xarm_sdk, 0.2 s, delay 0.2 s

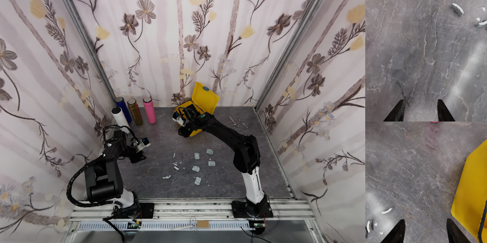R 408 54 148, 32 43 -84, 83 -56 2, 53. L 284 295 64, 25 -47 -85, -84 -54 5, 41. Camera -131 62 897, 63 -1 -77, -1 -100 1
right.set_servo_cartesian([408.4, 53.6, 147.9, 178.4, -32.5, 56.7])
right.set_gripper_position(447)
left.set_servo_cartesian([283.9, 295.3, 64.3, 176.4, -32.0, -55.2])
left.set_gripper_position(347)

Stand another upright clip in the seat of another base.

right.set_servo_cartesian([317.6, 95.6, 72.9, 179.8, -26.4, 77.6])
right.set_gripper_position(452)
left.set_servo_cartesian([269.8, 361.3, 77.8, 180.4, -20.0, -35.1])
left.set_gripper_position(349)
